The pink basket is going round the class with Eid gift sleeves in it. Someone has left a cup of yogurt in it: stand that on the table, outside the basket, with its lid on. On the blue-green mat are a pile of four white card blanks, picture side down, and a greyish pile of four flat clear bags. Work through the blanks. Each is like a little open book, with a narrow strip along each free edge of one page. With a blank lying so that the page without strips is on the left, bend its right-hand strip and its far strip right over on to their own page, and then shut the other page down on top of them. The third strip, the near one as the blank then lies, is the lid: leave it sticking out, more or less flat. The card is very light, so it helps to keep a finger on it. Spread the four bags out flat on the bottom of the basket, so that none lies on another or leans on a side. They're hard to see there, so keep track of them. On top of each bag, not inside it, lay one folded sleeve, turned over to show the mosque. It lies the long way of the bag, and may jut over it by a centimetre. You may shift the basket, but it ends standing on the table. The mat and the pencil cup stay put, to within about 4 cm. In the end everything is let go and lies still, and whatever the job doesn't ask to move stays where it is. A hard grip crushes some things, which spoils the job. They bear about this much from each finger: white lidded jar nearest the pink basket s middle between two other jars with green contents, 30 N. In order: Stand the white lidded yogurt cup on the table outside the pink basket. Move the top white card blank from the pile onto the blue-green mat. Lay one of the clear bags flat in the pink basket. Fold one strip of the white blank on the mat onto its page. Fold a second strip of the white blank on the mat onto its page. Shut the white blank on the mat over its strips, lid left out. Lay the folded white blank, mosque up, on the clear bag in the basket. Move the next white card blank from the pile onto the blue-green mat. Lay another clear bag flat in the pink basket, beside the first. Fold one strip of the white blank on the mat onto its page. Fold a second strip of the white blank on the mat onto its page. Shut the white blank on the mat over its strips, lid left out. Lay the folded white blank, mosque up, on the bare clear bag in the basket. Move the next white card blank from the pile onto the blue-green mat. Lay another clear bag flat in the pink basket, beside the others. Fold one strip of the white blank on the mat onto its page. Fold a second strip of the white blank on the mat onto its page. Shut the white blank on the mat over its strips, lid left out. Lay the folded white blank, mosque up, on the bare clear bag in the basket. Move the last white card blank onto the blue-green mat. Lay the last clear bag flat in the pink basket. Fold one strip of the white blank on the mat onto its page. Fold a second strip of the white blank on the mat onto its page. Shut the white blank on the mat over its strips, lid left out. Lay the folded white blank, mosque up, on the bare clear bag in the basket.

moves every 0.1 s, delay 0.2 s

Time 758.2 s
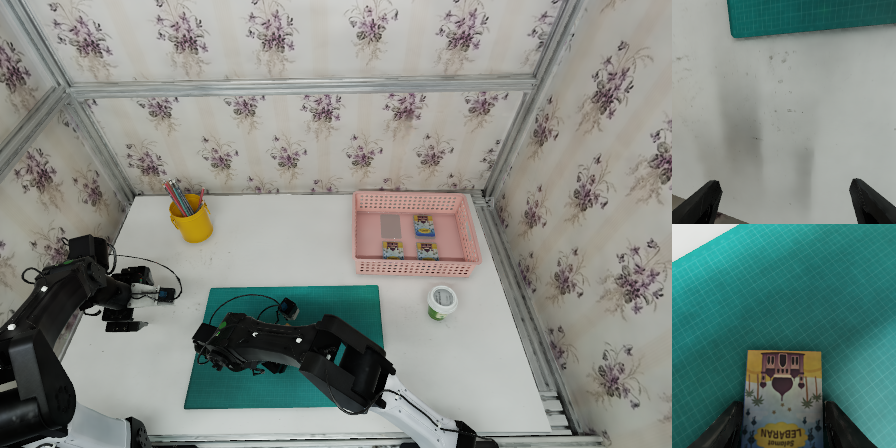C550 R466721345533581548582500443056 L386703361512594532500532405087

R535463537500493500500
R534453549502492502500
R527448552505490505500
R525450549505488504500
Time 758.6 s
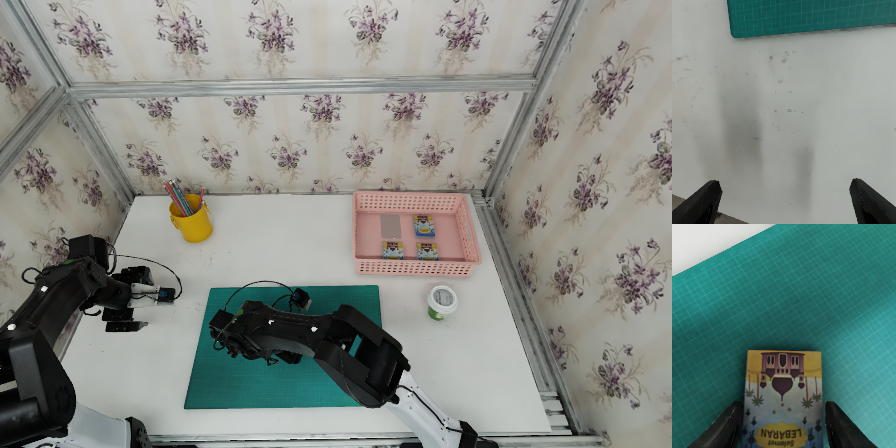C550 R476716350535582545584494446056 L386703361512594532500532405087

R526453548505487502500
R526454549505487502500
R524459546505488502500
R522463541505489502500
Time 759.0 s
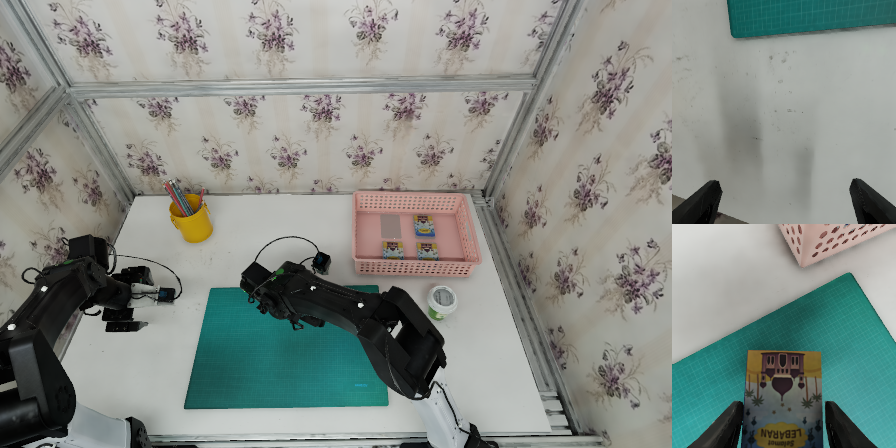C550 R488703364529583547588496452056 L386703361512594532500532405087

R517468536505489502500
R517475537506490502500
R519479540506490503500
R520482542507491503500
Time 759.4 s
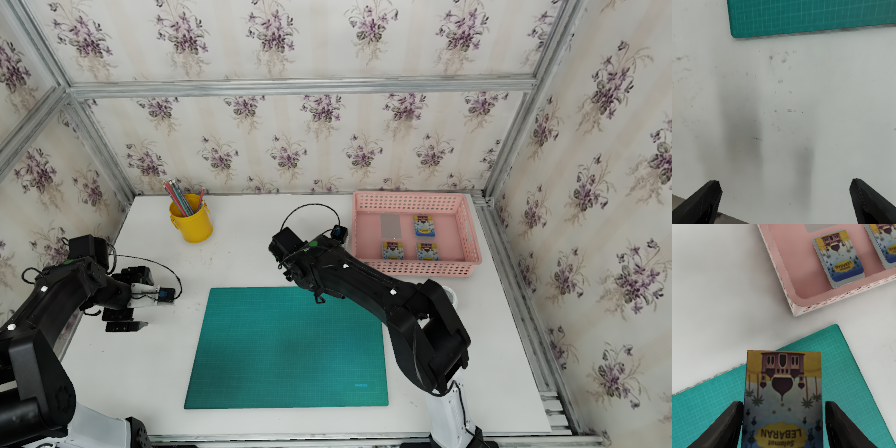C550 R497695374525584548592495460056 L386703361512594532500532405087

R521483544507491503500
R520484545508490503500
R519484544508490504500
R520485546509490504500
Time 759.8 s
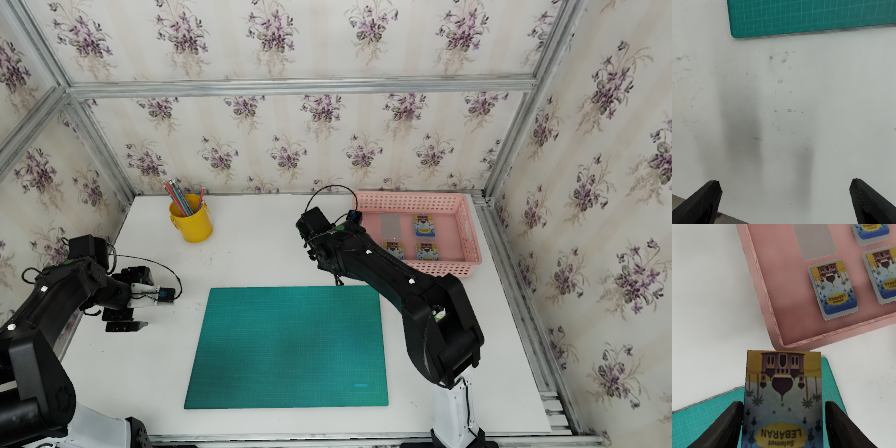C550 R507694384522585548594495467056 L386703361512594532500532405087

R520485546509490504500
R519486547509490503500
R519487548509490503500
R519488551509490502500
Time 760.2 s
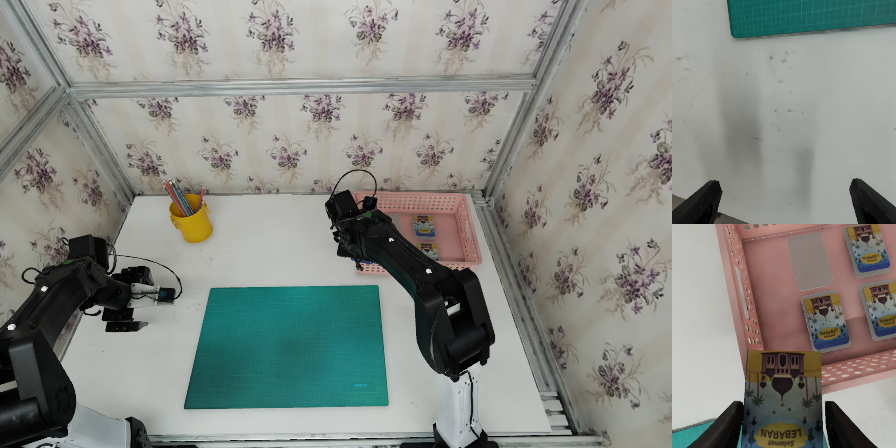C550 R517694394516585549597497474056 L386703361512594532500532405087

R519489553509491502500
R520491553508491502500
R520490552508491502500
R519490550508491502500
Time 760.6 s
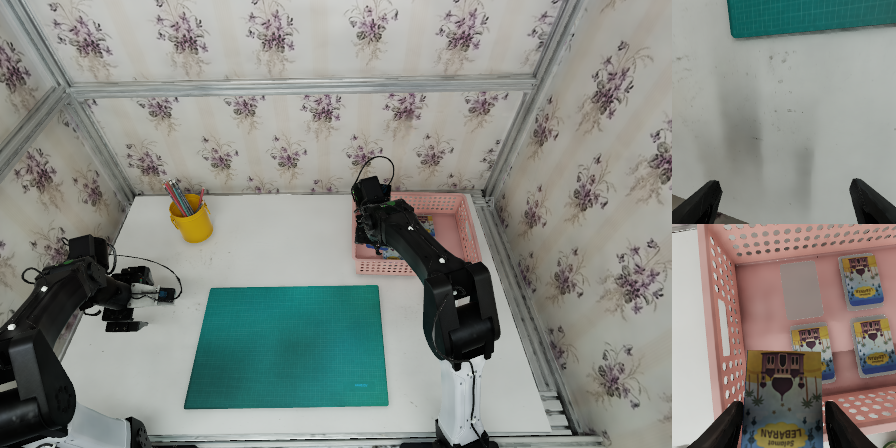C550 R526693404511586551598498481056 L386703361512594532500532405087

R512490540508493502500
R509491535508493501500
R508491532507494501500
R507490533508495501500
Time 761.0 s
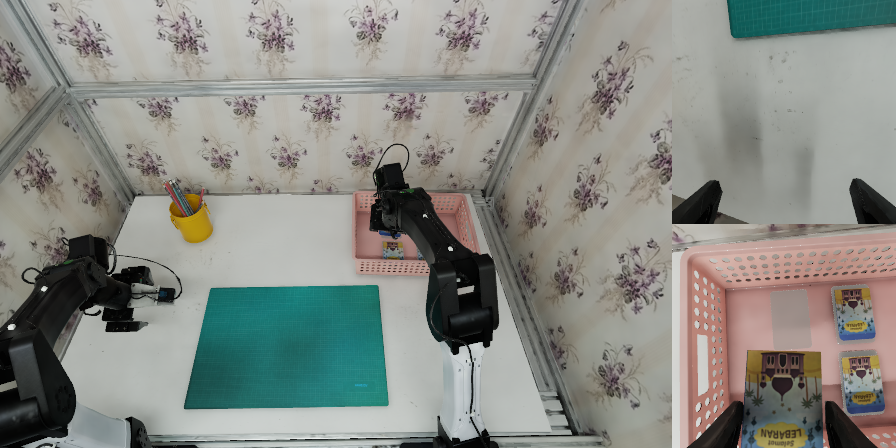C550 R534694414507585552599500488056 L386703361512594532500532405087

R507491530507496501500
R509493526506498501500
R508493524506498500500
R506493523506499500500
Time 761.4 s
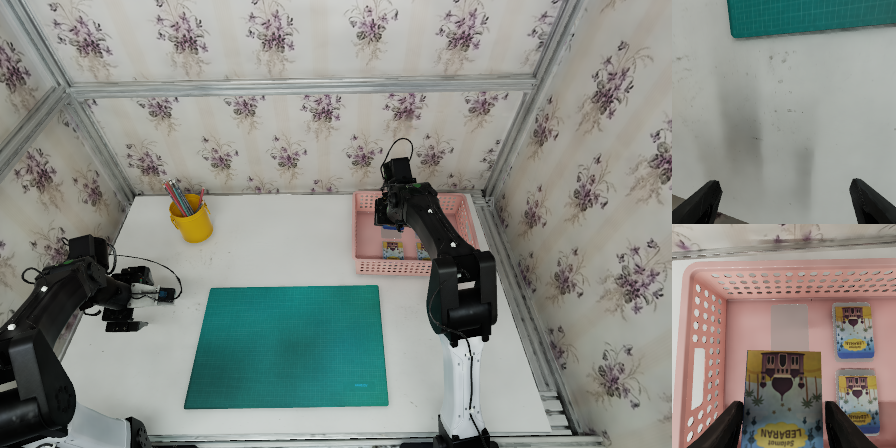C550 R536693419503585553600501493056 L386703361512594532500532405087

R506493522506499500500
R506493523506499501500
R507493522507499501500
R506494520507500500500
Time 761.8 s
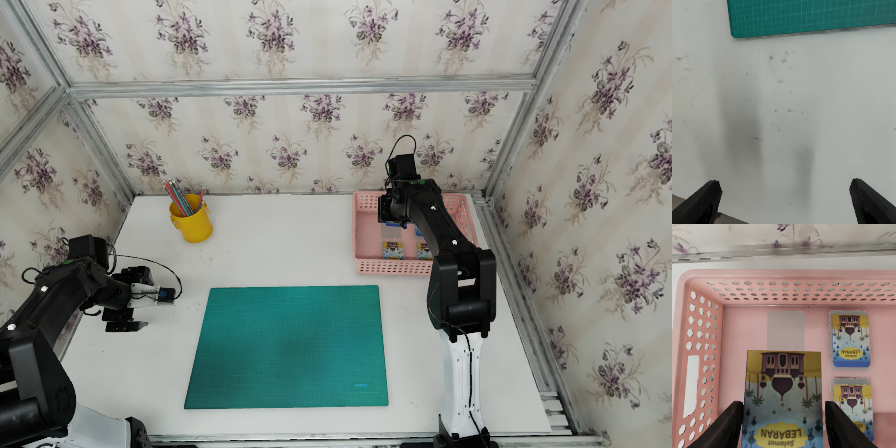C550 R537693422502585553600501496056 L386703361512594532500532405087

R503494517506501500500
R501494517507501500500
R501493517507501500500
R501493517507501500500
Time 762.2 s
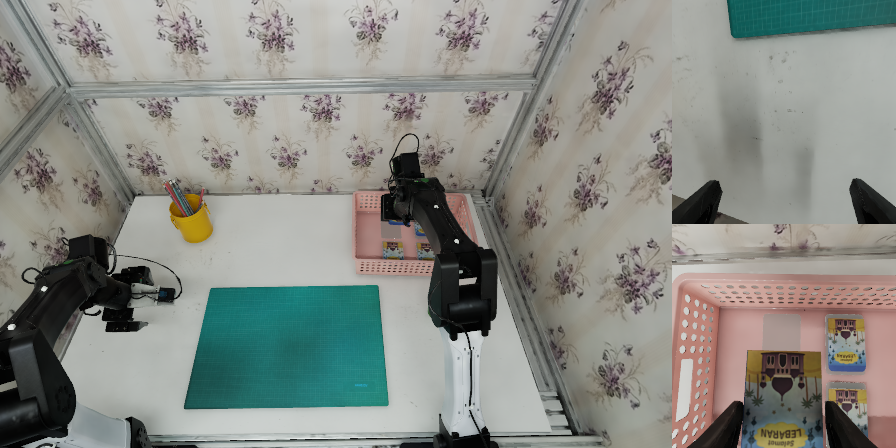C550 R539693423501585553600500497056 L386703361512594532500532405087

R500493517507501501500
R500493516506501501500
R500493513505501501500
R501494508504501500500
R501497503
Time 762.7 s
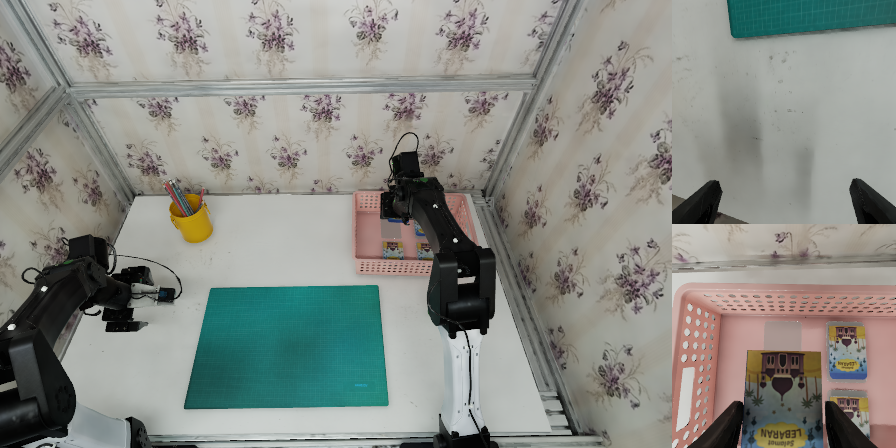C550 R539693425501583555600501497056 L386703361512594532500532405087

hold
R502501499
R502502498
R502502497
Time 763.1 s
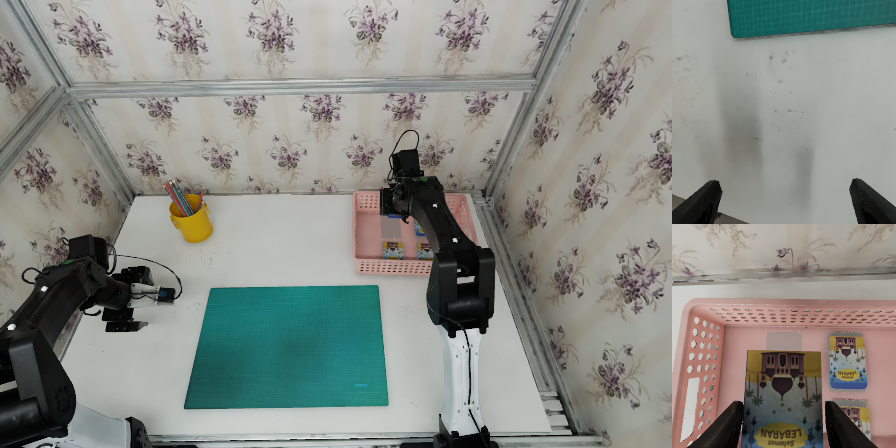C550 R539691427501581558600501497056 L386703361512594532500532405087

R502502497
R501502497
R501501498
hold
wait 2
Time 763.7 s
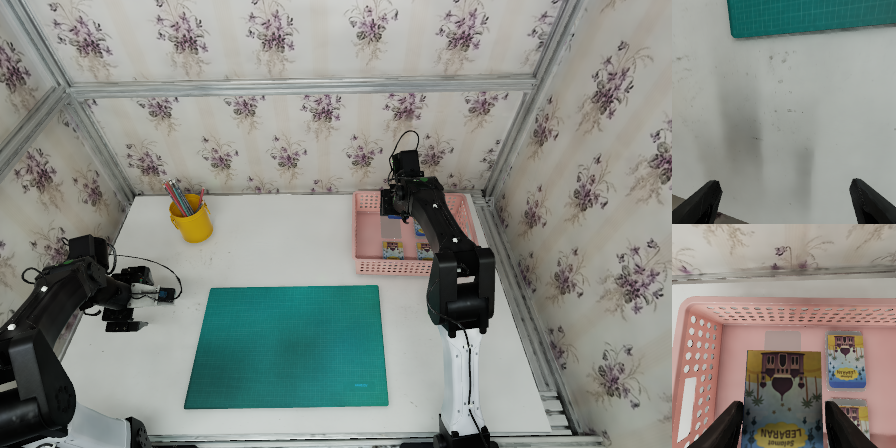C550 R539692427501582558600501496056 L386703361512594532500532405087

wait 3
R499513505
R498526512
R498539518
R498550520
R498550519
R498539517
R498529514
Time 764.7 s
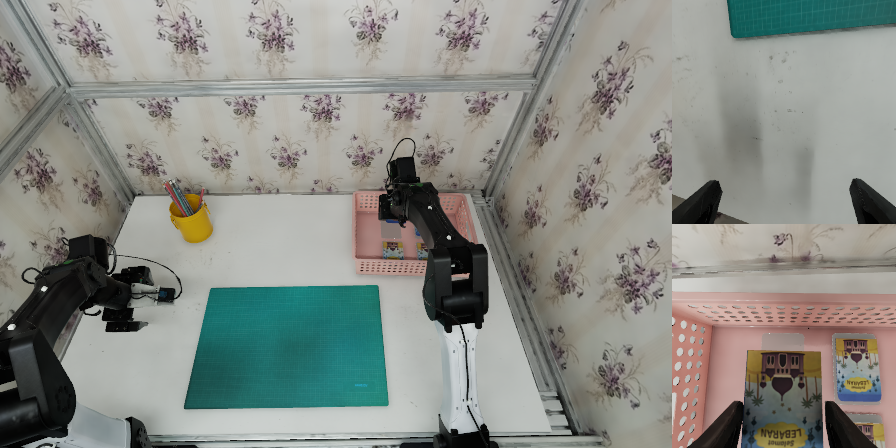C550 R539702430502583556600500496056 L386703361512594532500532405087

R498523511503500501500
R498521508
R499518507
R499518506
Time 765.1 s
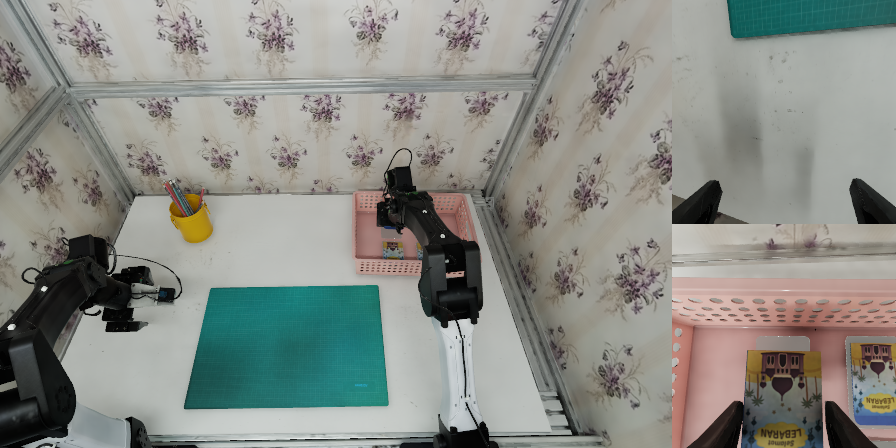C550 R539710433502583556600500496056 L386703361512594532500532405087

R499518506
R499520505
R498521504
R498519503
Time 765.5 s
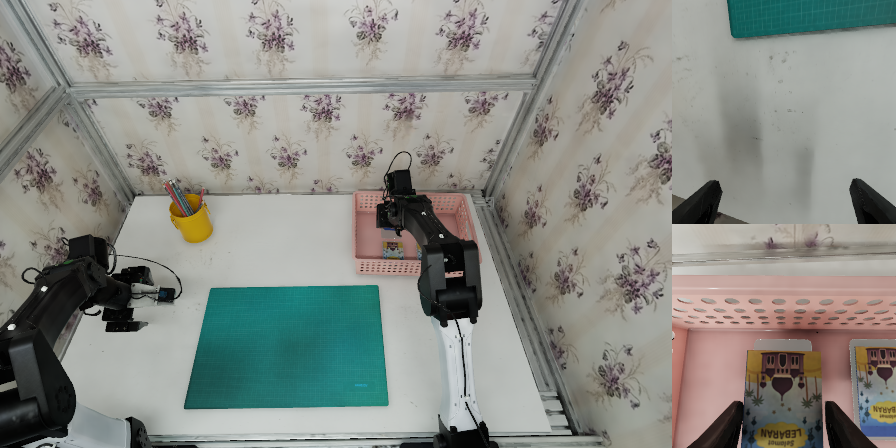C550 R539712434502582557600501496056 L386703361512594532500532405087

R498518504
R498517505
R498516505
R498514504
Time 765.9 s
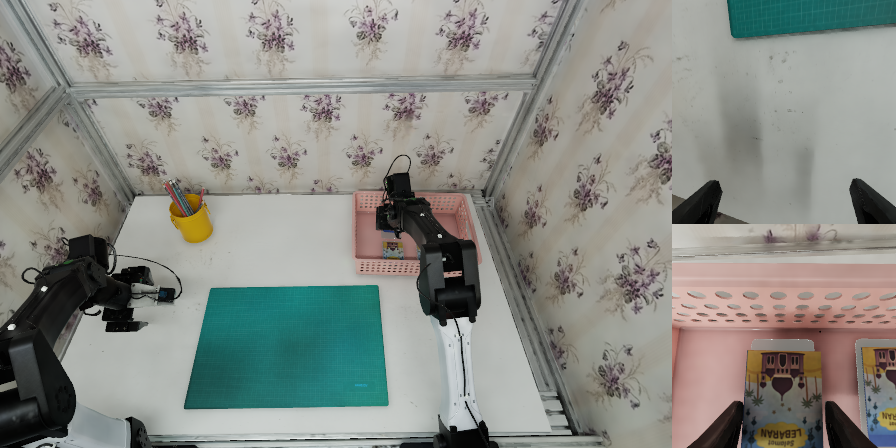C550 R539715434502582557600501496056 L386703361512594532500532405087

R498511503
R498508503
R498508503
R498509503
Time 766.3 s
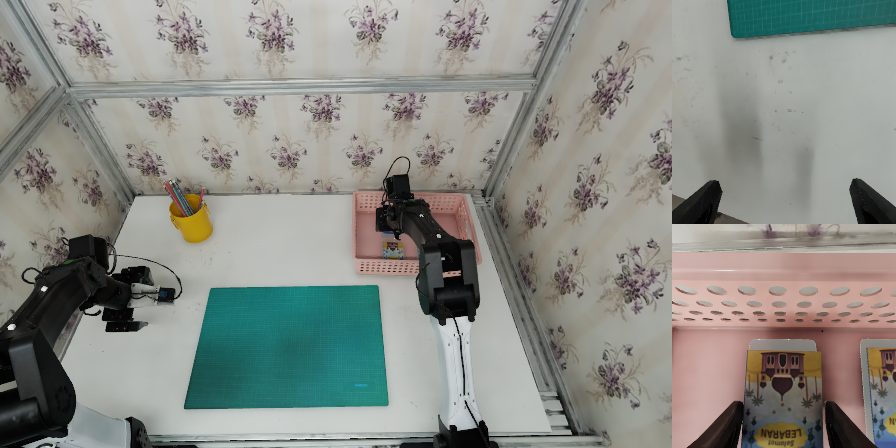C550 R539716434502582557600501496056 L386703361512594532500532405087

R499508502
R499507501
R499502501
hold
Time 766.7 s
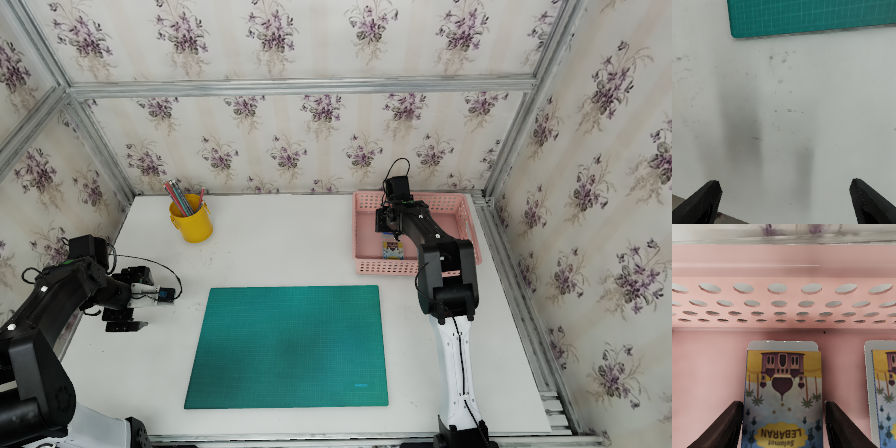C550 R539718435502582557600501496056 L386703361512594532500532405087

hold
hold
hold
R499499500500500500514
R500499500500500500508
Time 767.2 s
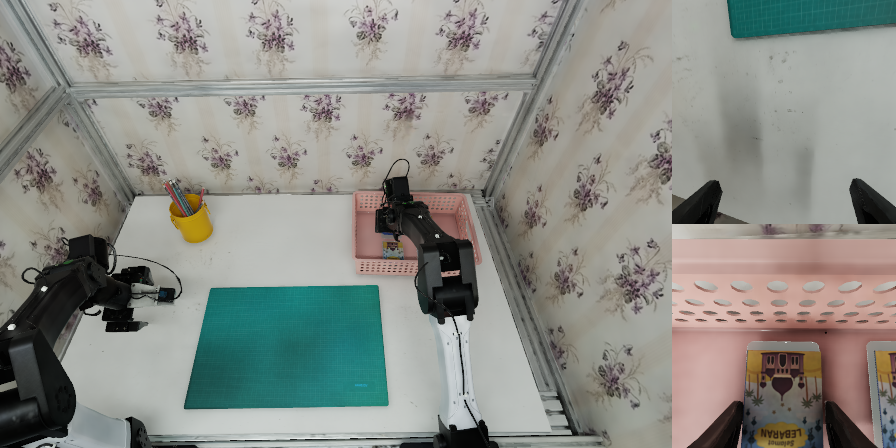C550 R538719435502582557600501496056 L386703361512594532500532405087

hold
hold
hold
hold
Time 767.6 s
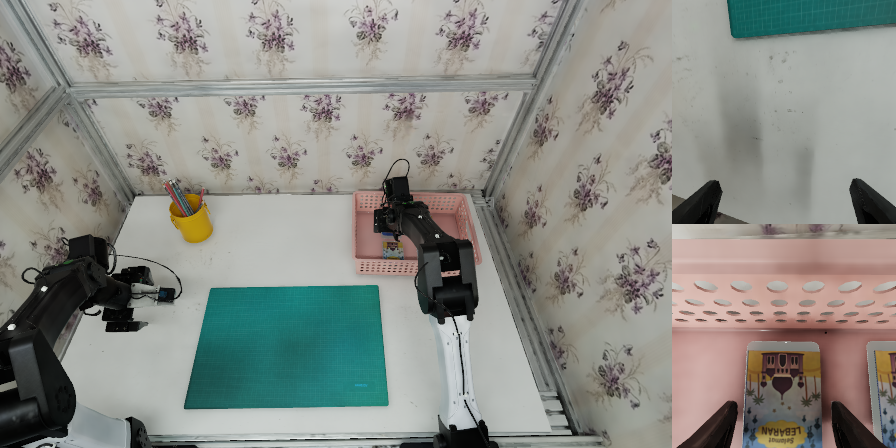C550 R538719435502582557600501496064 L386703361512594532500532405087

hold
R500499500500500500515
R500499500500500500515
R500499500500500500509
hold
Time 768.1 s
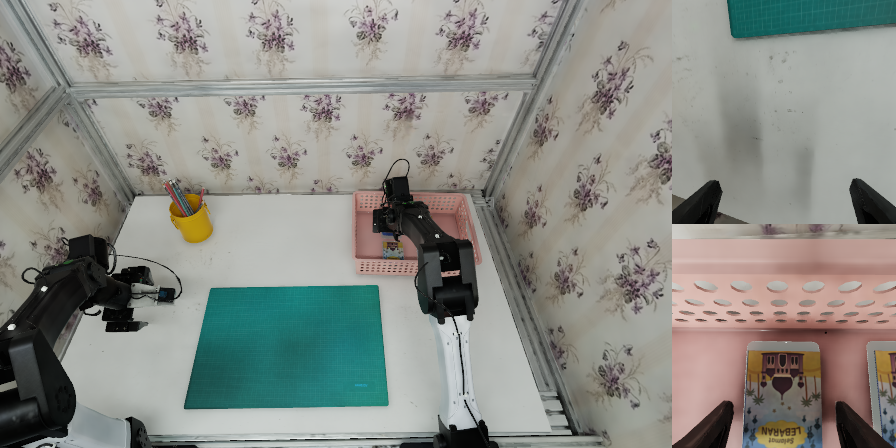C550 R538719435502582557600501496074 L386703361512594532500532405087

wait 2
R500481500
R500463500
R500445501501500500500
R500434501
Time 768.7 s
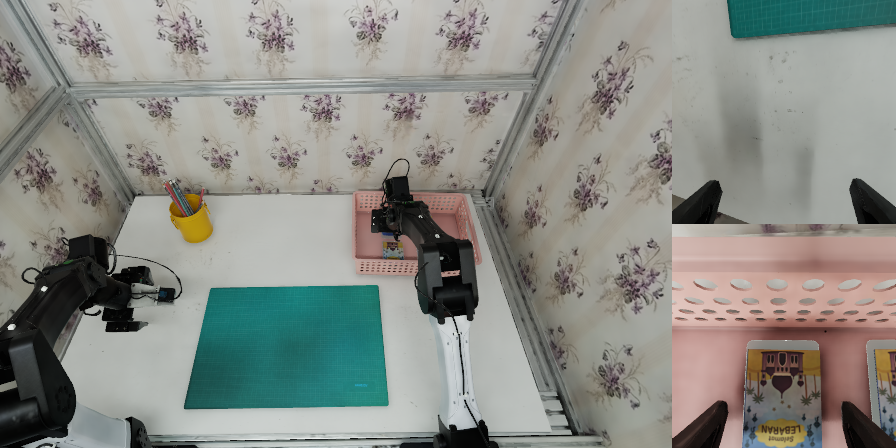C550 R539718435502582557600501496078 L386703361512594532500532405087

R501433494502500500500
R502434489
R507449473498500500500
R511455462496499500500
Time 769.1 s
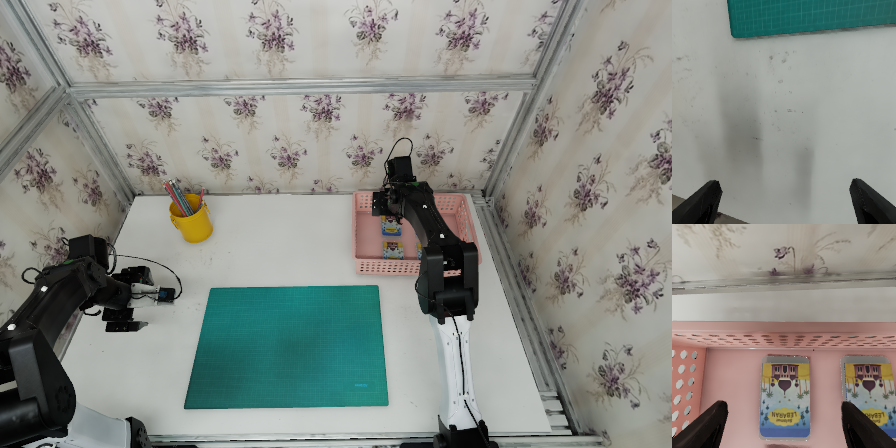C550 R538702437502581559600501496078 L386703361512594532500532405087

R514462457496499500500
R515467455496499499506
R515473455496499499506
R513479454496498499500
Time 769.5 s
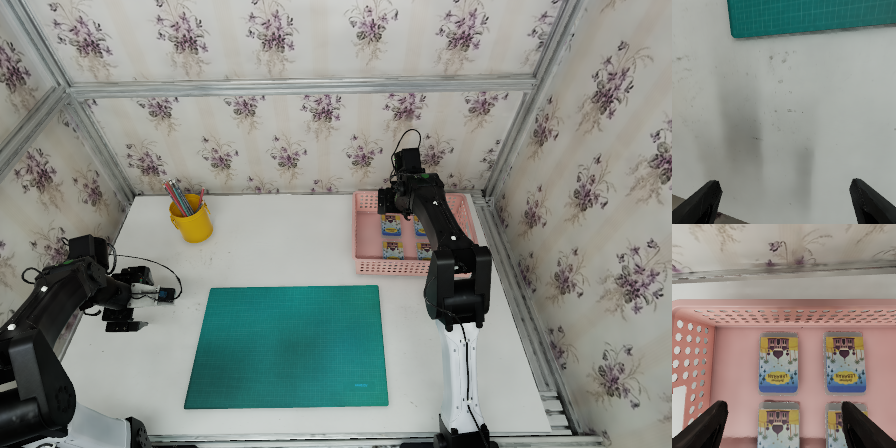C550 R541693428502584554600501495080 L386703361512594532500532405087

R510481464497498499500
R509481469498498499500
R507482474
R507485472498498499500
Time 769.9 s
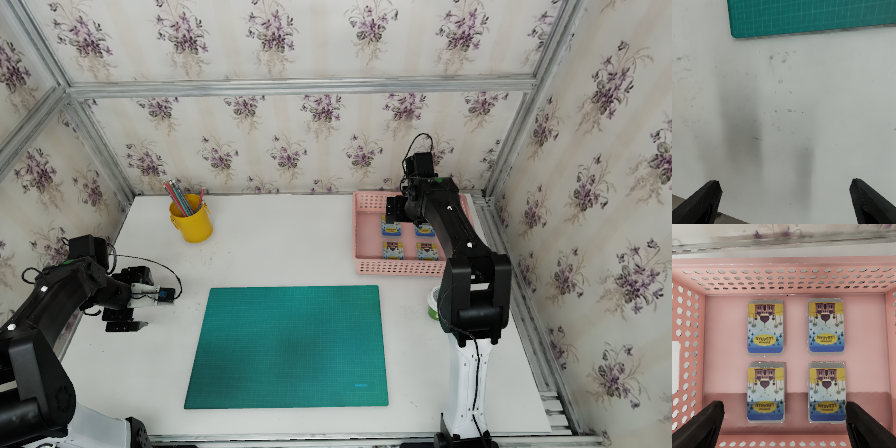C550 R546690416503587550600501494084 L386703361512594532500532405087

R507484475
R506483480
R505485481500498499500
R503486482
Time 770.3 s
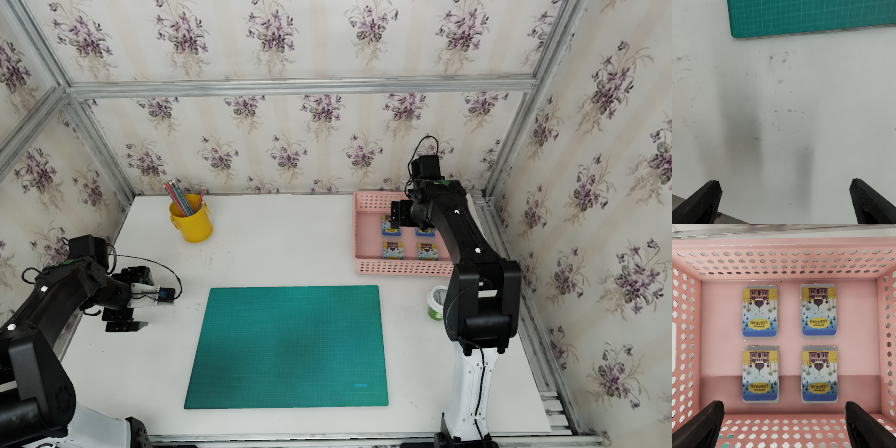C550 R548688410503588547600500494084 L386703361512594532500532405087

R503487484
R503487483500498500500
R504487484
R503486487
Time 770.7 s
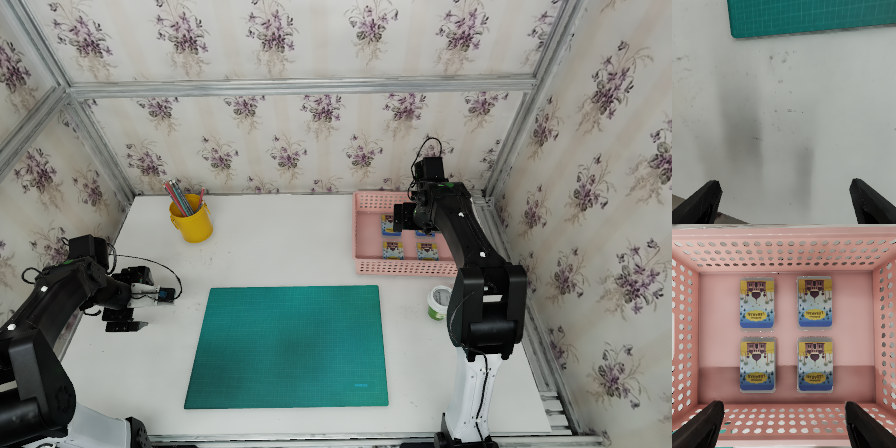C550 R549687407503589546600500494084 L386703361512594532500532405087

R501487489
R500488491
R500489491
R500489491
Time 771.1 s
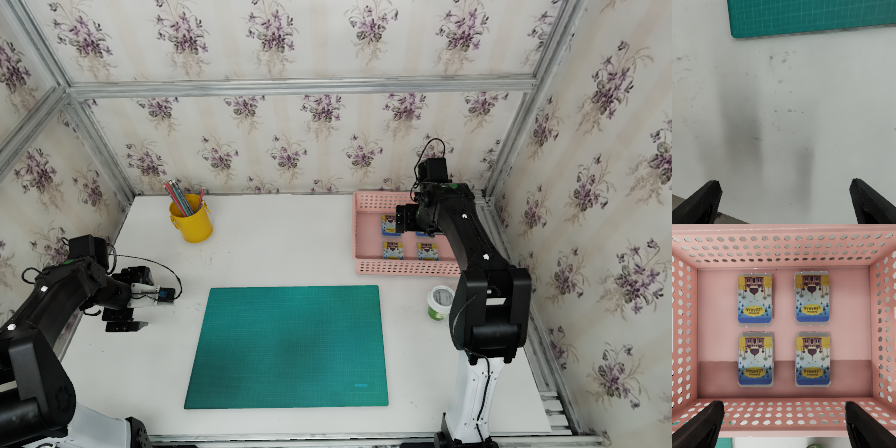C550 R550687405503589546600500493084 L386703361512594532500532405087

R500489491
R500489494
R500492497
hold
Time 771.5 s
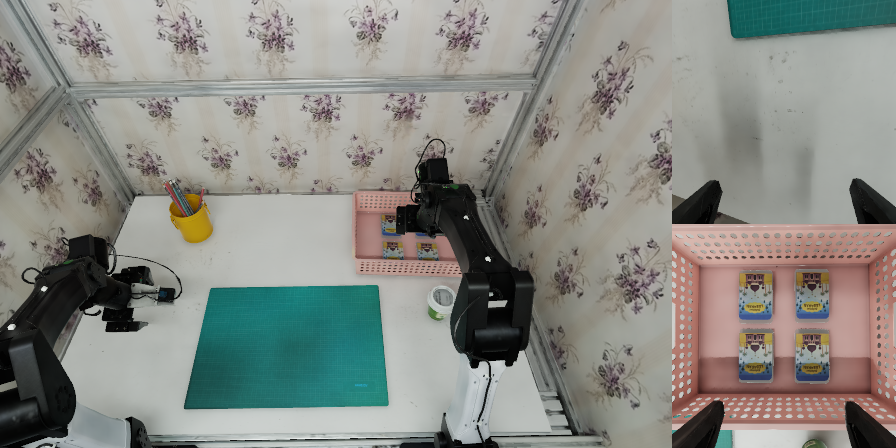C550 R550685404502589546600500495084 L386703361512594532500532405087

R500503499
R500504500
R500503500
R500502501
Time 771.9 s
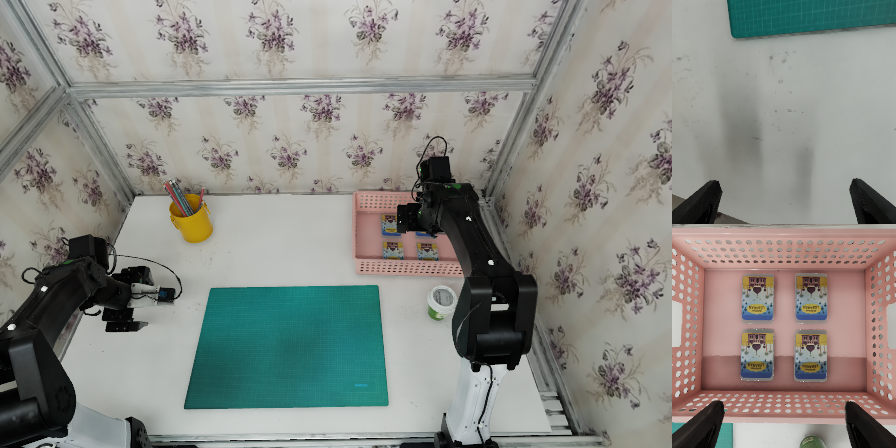C550 R550683403502588547600500496084 L386703361512594532500532405087

R500502501
hold
R500502501
hold
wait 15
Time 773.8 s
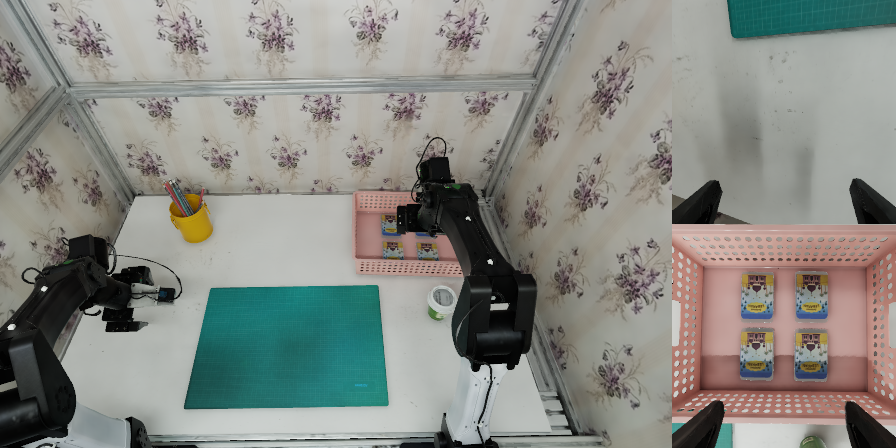C550 R550684403502589546600500496084 L386703361512594532500532405087

hold
hold
hold
hold
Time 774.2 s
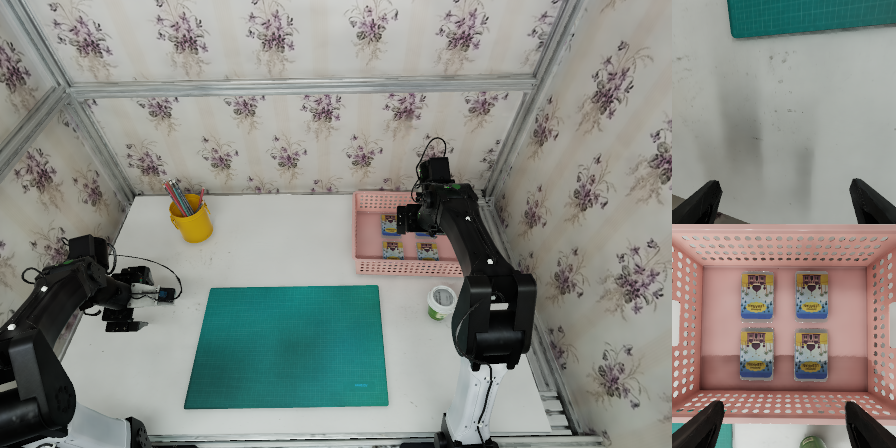C550 R550684403502589546600500496084 L386703361512594532500532405087

done
